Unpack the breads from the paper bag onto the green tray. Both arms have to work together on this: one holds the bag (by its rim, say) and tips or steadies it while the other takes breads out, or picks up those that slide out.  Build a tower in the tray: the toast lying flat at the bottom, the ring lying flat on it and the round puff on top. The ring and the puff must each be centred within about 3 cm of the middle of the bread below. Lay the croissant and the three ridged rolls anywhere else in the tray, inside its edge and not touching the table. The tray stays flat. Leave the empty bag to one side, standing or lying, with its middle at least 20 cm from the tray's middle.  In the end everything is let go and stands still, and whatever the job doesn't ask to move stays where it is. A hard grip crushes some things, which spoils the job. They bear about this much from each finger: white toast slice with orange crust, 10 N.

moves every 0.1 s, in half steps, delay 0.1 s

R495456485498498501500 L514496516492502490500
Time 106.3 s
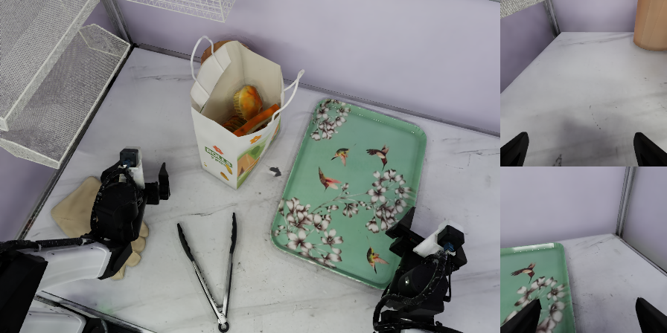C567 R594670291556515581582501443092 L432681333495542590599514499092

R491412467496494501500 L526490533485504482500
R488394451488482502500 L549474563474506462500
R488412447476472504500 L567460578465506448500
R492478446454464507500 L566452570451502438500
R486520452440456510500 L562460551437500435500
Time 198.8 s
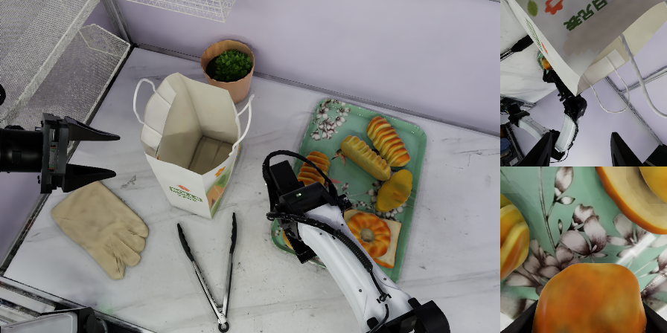C567 R525688290515599507543500410083 L447615305584552515522442578049

R503502497500502500494
R501500497498500501494
R501498497498500501494
R501498496498500501494
R499498496500500500494
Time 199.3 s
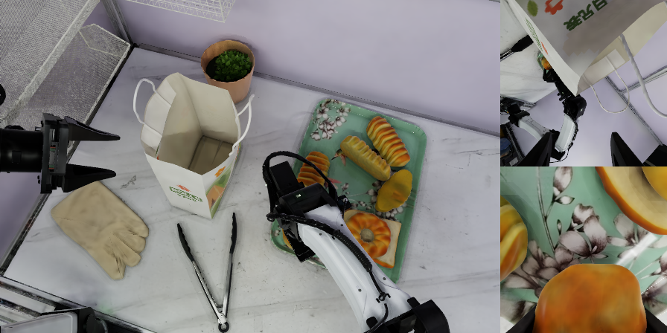C567 R525689290515599507543500410077 L447615305584552515522442578049

R499498498500500500495
R499498498500500500495
R502498499500500500507
hold
hold
hold
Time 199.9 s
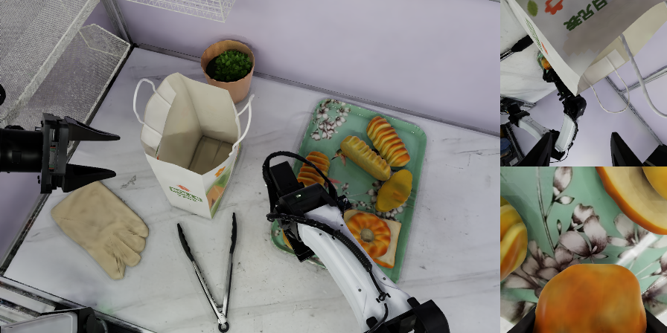C567 R525689290515599507543500410076 L447615305584552515522442578049

R499462498
R500426500
R500392500
R498368507
R523368500
R550378491
R577414484
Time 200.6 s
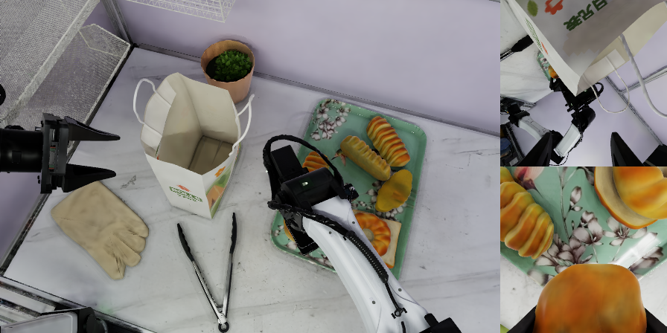C567 R525673291515599507543500409076 L447615305584552515522442578049

R593444487
R590466490
R586480492500494500500
R582482497503492501500
R575482502505490502500
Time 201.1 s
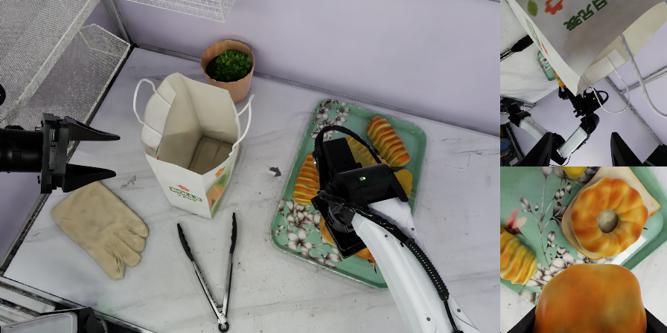C567 R543666287516599503539497408076 L447615305584552515522442578049

R551480508508490504500
R540480512510490503500
R532480512510492503500
R531482510510492503500
R532482512510494503500
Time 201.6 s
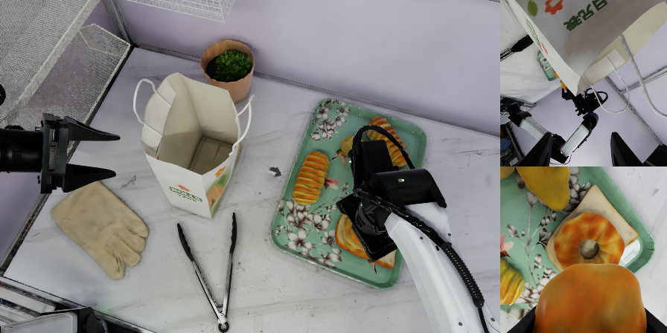C567 R555666286516599502541495409076 L447615305584552515522442578049

R525480512510494503500
R519480512510494503500
R515482512510494503500
R517482511510496503500
R517482513510496503500
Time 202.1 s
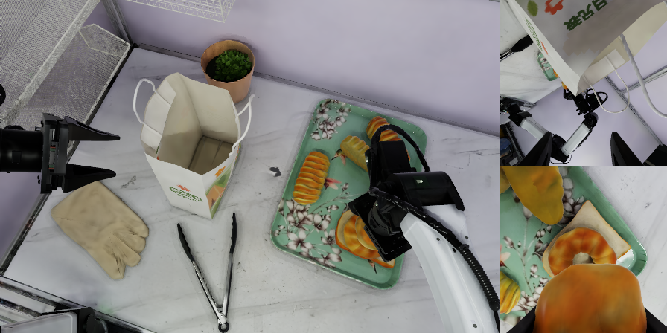C567 R560666285516599502541495409076 L447615305584552515522442578049

R515480514510496503500
R509480514510496503500
R502480512510496503500
R500480513510496503500
R498480513510496503500
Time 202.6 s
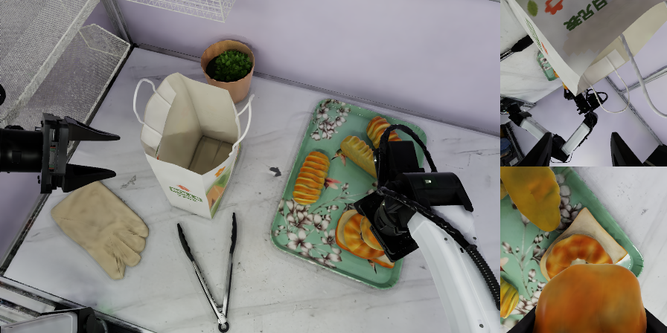C567 R562666285516599502542495409076 L447615305584552515522442578049

R498482513510496503500
R498482513510498503500
R500482513510498503500
R501486510507500502500
R501492508
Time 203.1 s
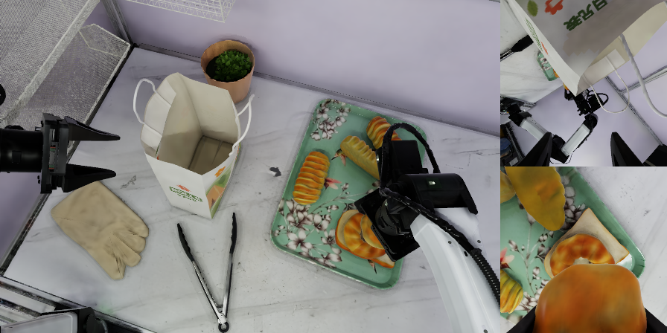C567 R562664286515599505543498410076 L447615305584552515522442578049

R500496506
R498496505
R499496504
R499498504
hold
hold
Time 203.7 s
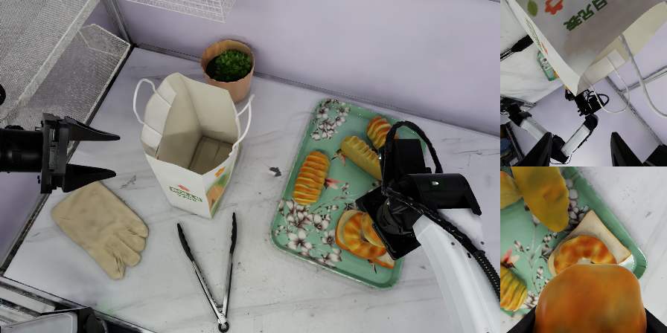C567 R562664287514599507543500410076 L447615305584552515522442578049

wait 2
R497522499
R496538499
R494550496
R496540493
R497534497
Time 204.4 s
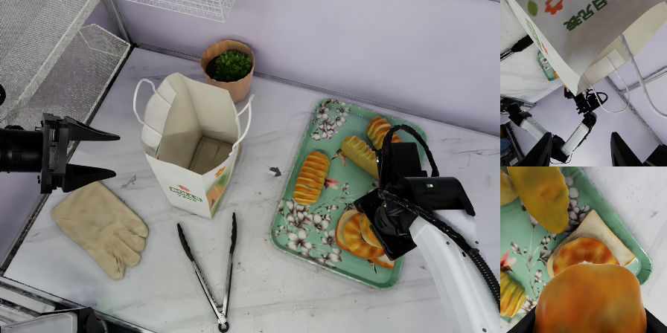C567 R562667287514599507543500410076 L447615305584552515522442578049

R497532499
R498536494
R497532492
R497532492
R497532492
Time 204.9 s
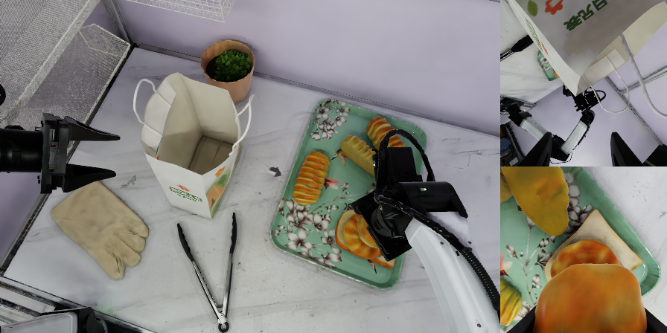C567 R562671288515599508543501410076 L447615305584552515522442578049

R497536491
R497534491
R497528491
R497524491
R497520491494500500517
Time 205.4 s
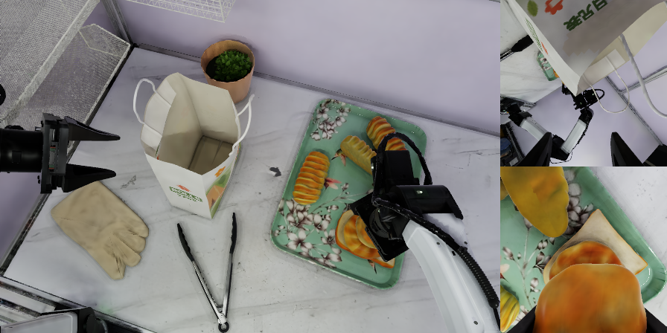C567 R562673288515598509543502410076 L447615305584552515522442578049

R496520489494500500517
R497522486492500501510
R497522486492500501500
R496520489494500500500
R497516491
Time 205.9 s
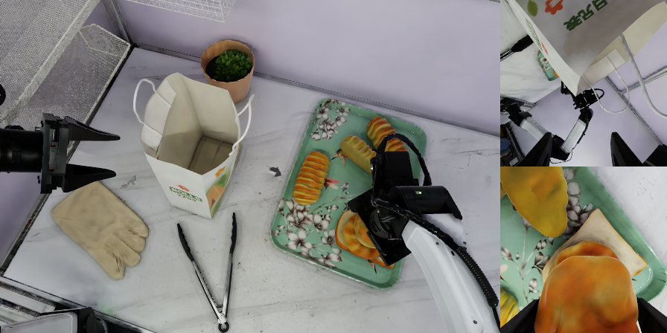C567 R562674287515599509543502410091 L447615305584552515522442578049

R498512494
R497508497
R497506499
R500506500
R500504500
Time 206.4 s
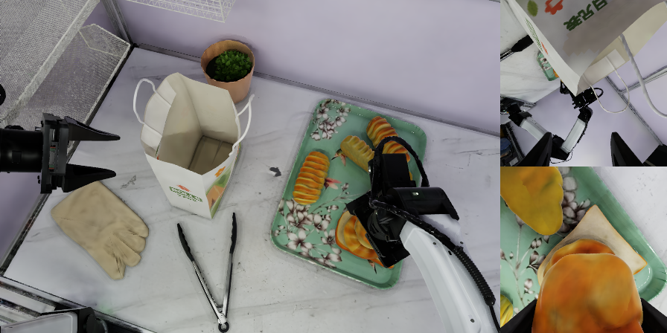C567 R562676287514599507543500410091 L447615305584552515522442578049

hold
hold
R500486500
R497474499
R495452498
R493428498
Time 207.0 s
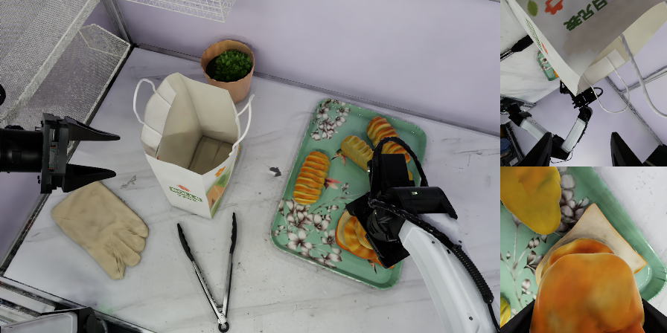C567 R562675286514599506543499410091 L447615305584552515522442578049

R496410493504492499500
R500404481506484498500
R508408461511468494500
R515406452518452492500
R523418450523440488500
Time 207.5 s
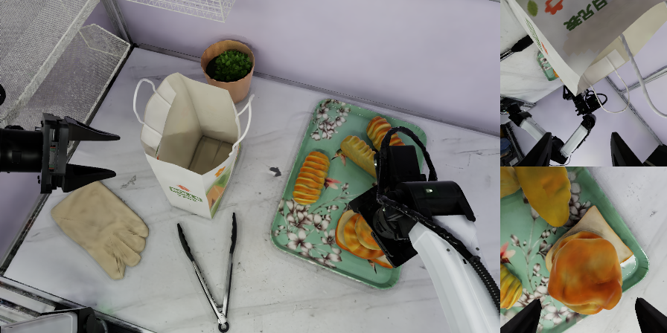C567 R561664284514599509550501413091 L447615305584552515522442578049

R527436457525434487500
R531452468526432485500
R531458474529430486500
R528456478531428485500
R525452481533426486500
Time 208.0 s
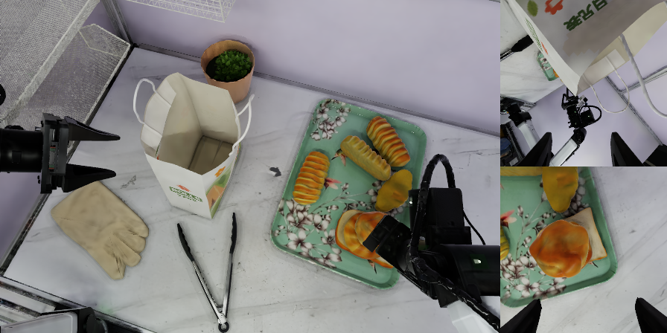C567 R566657272513596525578506438091 L447615305584552515522442578049

R524450483535426486500
R521450482535424486500
R518452483535424486500
R515454482533424486500
R508456487532430487500
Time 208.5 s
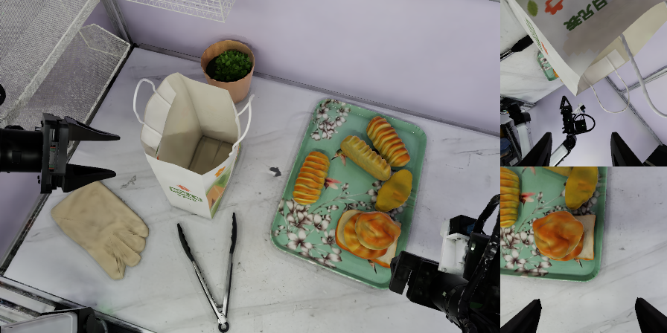C567 R574652264505590542596508473091 L447615305584552515522442578049

R505460490530436488500
R500464494528442488500
R500466494526448489500
R495470498520462491500
R490474501517474494500
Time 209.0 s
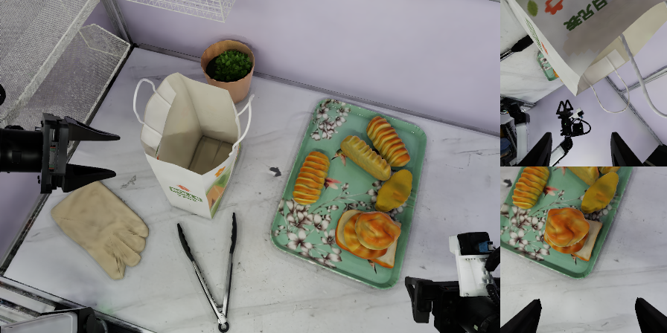C567 R578648260495585552600504503091 L447615305584552515522442578049

R488480502512482498500
R491482503510488499500
R494482502510492499500
R496484501510494499500
R496484501508496499500
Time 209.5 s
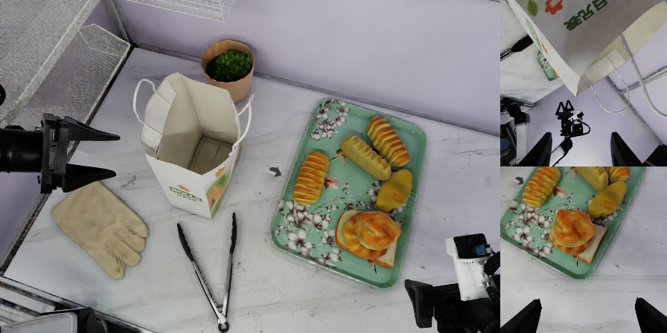C567 R577647260491584554599503512091 L447615305584552515522442578049

R499490503506498500500
R499494504
R501496504
R503498503
R503498503
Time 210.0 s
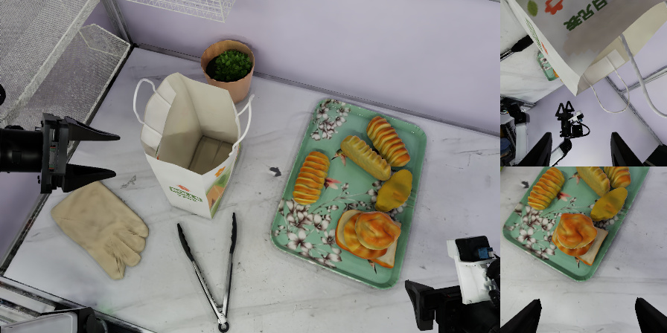C567 R576646260490582556599503513091 L447615305584552515522442578049

R503498503
hold
hold
hold
hold
hold
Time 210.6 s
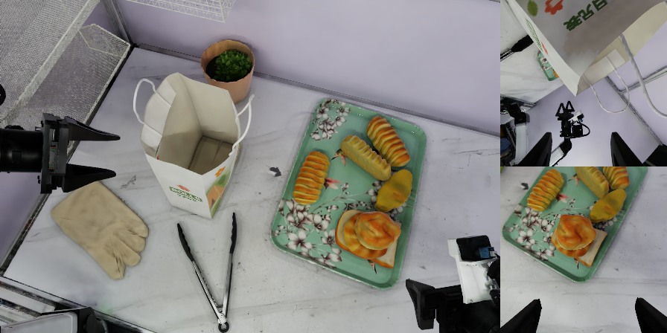C567 R576646261491582557599502513091 L447615305584552515522442578049

hold
hold
hold
hold
hold
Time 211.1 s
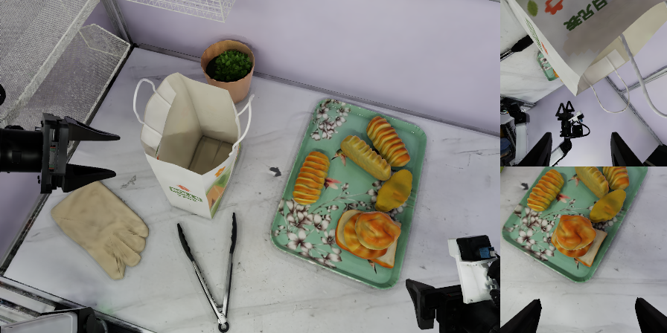C567 R576646261491582557599502513091 L447615305584552515522442578049

hold
hold
hold
hold
hold
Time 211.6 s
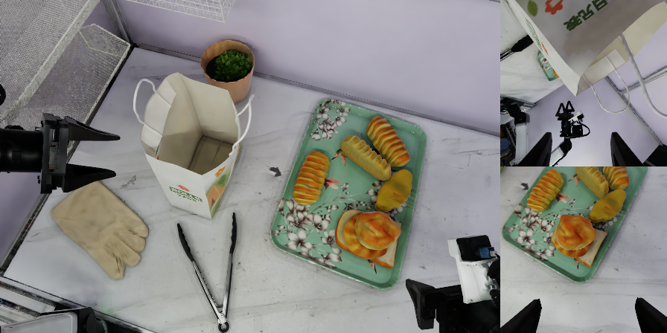C567 R576646261491582557599502513091 L447615305584552515522442578049

done
